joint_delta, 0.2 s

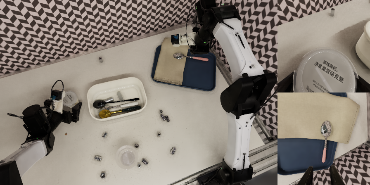R joints -10 137 140 -78 1 -76, 508 -395 135, 23 -7 -97, 88 -40 24, 27. L joints -4 121 59 30 28 17, 501 184 30, 69 -53 -49, -61 -80 1, 89. Camera 142 1 766, 37 -15 -92, -35 -94 1

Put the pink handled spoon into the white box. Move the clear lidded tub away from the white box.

R463558524531485480499
